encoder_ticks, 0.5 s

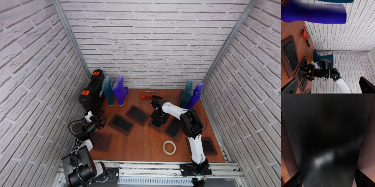R joints 28 126 94 -57 1 63, 370 -112 20, 1 -1 -100, -57 -82 0, 78. L joints 28 80 24 54 67 -89, 337 305 213, 77 -64 -1, 3 1 100, 93. Camera -78 74 936, 64 -4 -77, -6 -100 1
2366,3477,3116,1399,2057,2761,78,2362,2955,2316,2662,2814,1034,93

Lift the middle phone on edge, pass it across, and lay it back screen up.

2368,3459,3132,1368,2052,2762,60,2362,2955,2316,2662,2814,1034,94
